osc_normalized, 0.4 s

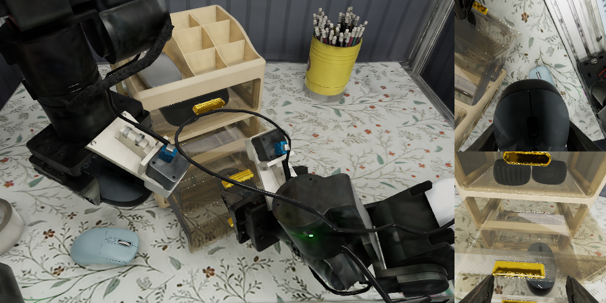R 168 -20 125, 83 44 -34, 48 -87 4, 72. L 128 156 202, 8 -4 -100, -85 51 -8, 62. Camera -133 30 497, 71 -3 -70, -4 -100 1

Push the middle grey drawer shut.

[0.316, 0.133, -0.024, -0.019, 0.006, -0.027, -0.65, -0.006, 0.012, -0.005, 0.009, 0.007, 0.000, -0.16]
